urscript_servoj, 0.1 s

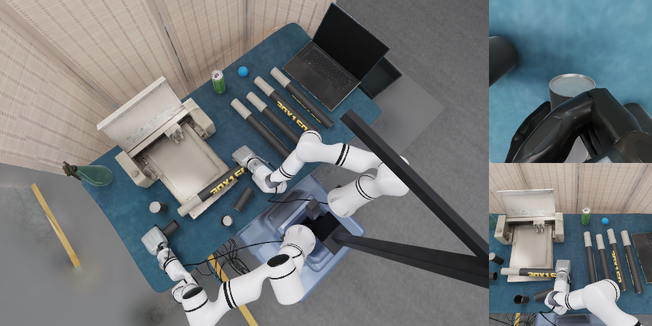R joints 110 -108 16 -73 47 69 -47, 369 63 61, -20 47 -86, 97 -2 -24, 48, tips -26 92 121, -37 133 139, -36 83 85, -46 84 66, -63 80 59. L joints -22 -68 2 -66 74 48 -5, 357 527 61, 0 -18 -98, 100 2 0, 47, tips 7 91 121, 21 131 144, 23 80 81, 36 84 68, 53 80 60. Camera 188 199 1258, 15 -13 -98, -65 -76 0
servoj([1.9166, -1.8898, 0.2777, -1.2821, 0.8162, 1.1968, -0.8235]) # right
rq_move(129) # right
set_thumb([-0.026, 0.092, 0.121]) # right
set_index([-0.037, 0.133, 0.139]) # right
set_middle([-0.036, 0.083, 0.085]) # right
set_ring([-0.046, 0.084, 0.066]) # right
set_little([-0.063, 0.080, 0.059]) # right
servoj([-0.3769, -1.1885, 0.0348, -1.1465, 1.2937, 0.8301, -0.0914]) # left
rq_move(129) # left
set_thumb([0.007, 0.091, 0.121]) # left
set_index([0.021, 0.131, 0.144]) # left
set_middle([0.023, 0.080, 0.081]) # left
set_ring([0.036, 0.084, 0.068]) # left
set_little([0.053, 0.080, 0.060]) # left

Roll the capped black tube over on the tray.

servoj([1.8911, -1.8534, 0.2802, -1.3142, 0.8109, 1.1645, -0.8207]) # right
rq_move(194) # right
set_thumb([-0.027, 0.092, 0.122]) # right
rq_move(191) # left
set_thumb([0.007, 0.090, 0.122]) # left
set_index([0.021, 0.130, 0.144]) # left
